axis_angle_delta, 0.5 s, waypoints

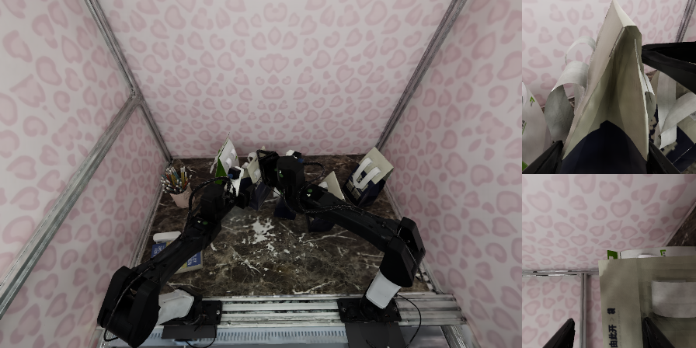R 415 59 339, 86 48 -16, -10 -15 -98, 53. L 376 114 255, 84 -51 -19, -52 -85 1, 66. Camera -110 57 893, 64 0 -77, -1 -100 -1

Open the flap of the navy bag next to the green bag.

right position: -0.2 0.8 5.2; rotation: 0.60 -0.41 0.68 2.8; gripper: 5.4
left position: 0.5 0.5 -0.7; rotation: 0.15 -0.08 0.98 1.6; gripper: 5.5
